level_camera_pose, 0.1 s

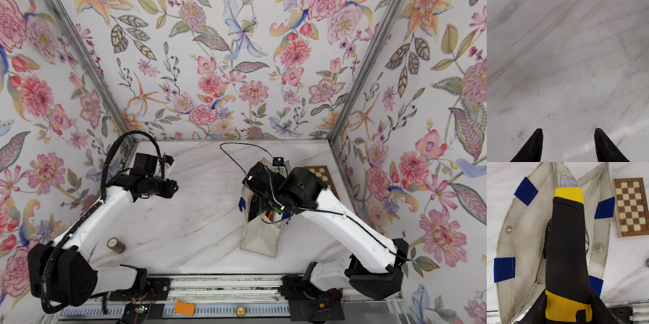R 101 573 336, 6 84 54, 100 -5 -4, 39. L -290 704 463, 18 84 52, 95 0 -33, 53. Camera 873, 0 77 64, 100 0 0
R525643334506584554600495496039 L428676366518584552595500467053

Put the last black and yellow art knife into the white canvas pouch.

R520638337505577564598508483000 L428676366518584552594500467053
